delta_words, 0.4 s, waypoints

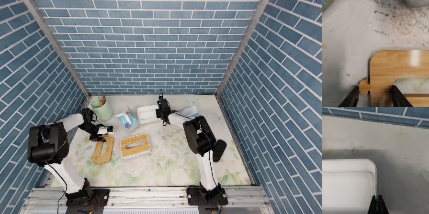R 9 742 584, -17 67 72, 97 0 23, 2. L -373 778 383, 33 94 3, 5 1 -100, 49. Camera 797, 1 77 64, 100 -1 0

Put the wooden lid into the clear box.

R right 5 up 3 tipaway 1 ccw 27 close 2 L up 61 away 11 tipaway 2 ccw 5 tipright 1 close 43
